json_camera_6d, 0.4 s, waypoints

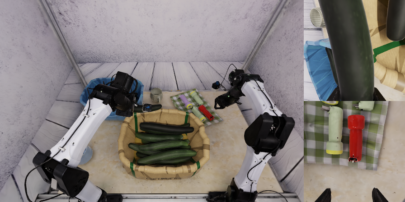R 397 27 811, -11 47 87, 89 -33 30, 48. L -104 33 679, 14 21 97, -15 97 -19, 34. Camera 803, -1 -66 -75
{"right": {"position": [0.397, 0.027, 0.811], "rotation": [-0.433, -0.814, 0.387, 0.894, -0.335, 0.297], "gripper": 0.048}, "left": {"position": [-0.104, 0.033, 0.679], "rotation": [0.979, 0.120, -0.163, -0.151, 0.970, -0.189], "gripper": 0.034}}

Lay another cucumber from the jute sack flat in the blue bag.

{"right": {"position": [0.397, 0.027, 0.811], "rotation": [-0.433, -0.815, 0.386, 0.894, -0.336, 0.296], "gripper": 0.048}, "left": {"position": [-0.201, -0.039, 0.777], "rotation": [0.967, 0.164, -0.197, -0.193, 0.971, -0.143], "gripper": 0.024}}
